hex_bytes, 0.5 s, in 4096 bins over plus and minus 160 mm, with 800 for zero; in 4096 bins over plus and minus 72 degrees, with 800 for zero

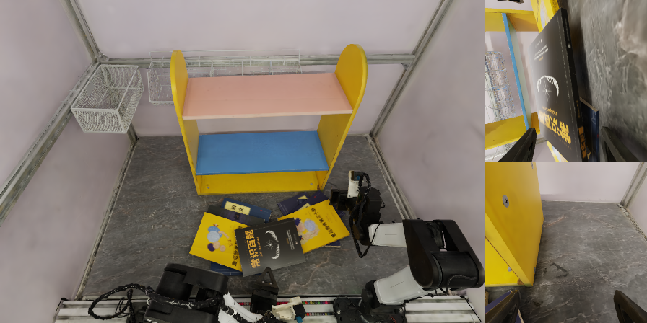R 380 786 524, 4 40 92, 100 -5 -2, 92. L 72 819 217, 22 33 92, -8 94 -32, 64. Camera 872, 0 77 64, 100 0 0

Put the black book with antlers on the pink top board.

8008008008008008000008457869C580080E7FE4F0
